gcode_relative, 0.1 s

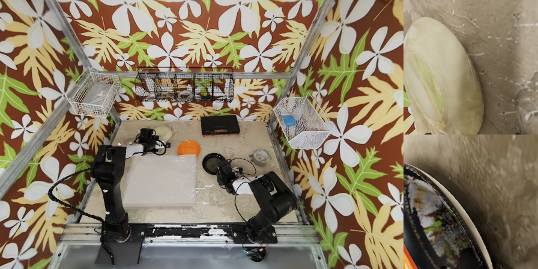R 320 -158 23, 66 19 -72, -70 -19 -69, 32. L 522 243 36, 69 -8 -72, -71 9 -70, 54. Camera -114 -62 906, 63 1 -78, 1 -100 0

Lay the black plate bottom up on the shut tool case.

T1 G91 G1 X0.0 Y0.0 Z0.0 A0.0 B0.0 C0.0 S32.4
T2 G91 G1 X-11.5 Y-4.6 Z13.2 A-6.2 B1.3 C1.1 S55.1
